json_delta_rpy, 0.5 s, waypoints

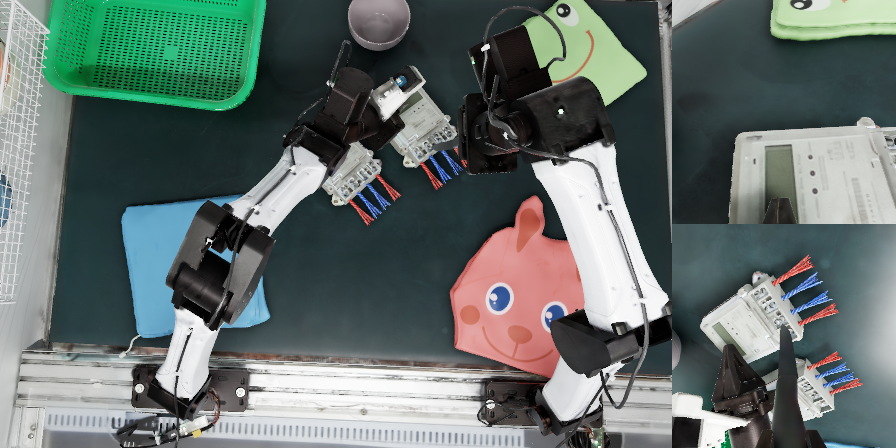R 403 -120 222, 19 12 -97, -97 -10 -20, 18. L 511 -40 64, 48 -67 -57, -82 -58 -1, 0. Camera 175 59 940, 13 1 -99, 4 -100 0

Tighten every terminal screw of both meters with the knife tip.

{"right": {"position": {"x": -0.2, "y": 3.6, "z": 13.6}, "rotation": {"roll": -13.9, "pitch": -1.0, "yaw": 59.8}, "grip": 0.00}, "left": {"position": {"x": -5.2, "y": 2.5, "z": -9.9}, "rotation": {"roll": 1.2, "pitch": 2.4, "yaw": -0.3}}}
